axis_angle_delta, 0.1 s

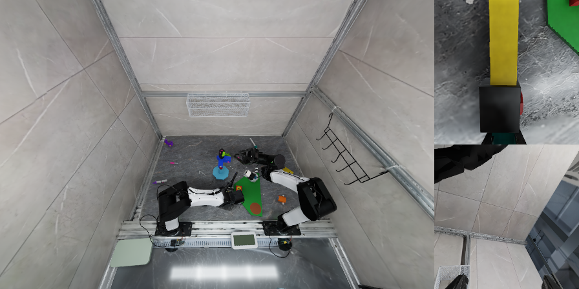R 278 -49 355, 3 97 25, -38 -22 90, 67. L 130 9 37, 22 -5 -97, -27 -96 -1, 16. Camera -122 65 910, 65 -1 -76, -1 -100 0

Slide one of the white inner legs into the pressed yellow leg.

right position: 0.0 0.0 0.0; gripper: 6.8
left position: 0.0 -0.1 -0.3; rotation: -0.65 0.49 -0.58 0.2; gripper: 0.0
